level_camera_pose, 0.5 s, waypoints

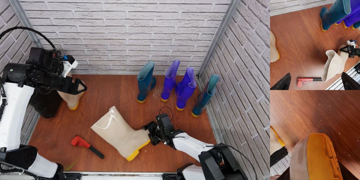R 74 842 354, -55 75 37, 44 63 -64, 69. L -252 526 435, 46 78 43, 86 -26 -44, 87. Camera 892, 1 78 62, 100 -1 0
R519711339445575537544563436069 L437631359546578543586474456087

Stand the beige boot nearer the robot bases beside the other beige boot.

R514702347433561542535576445030 L444631353554576537580467450088
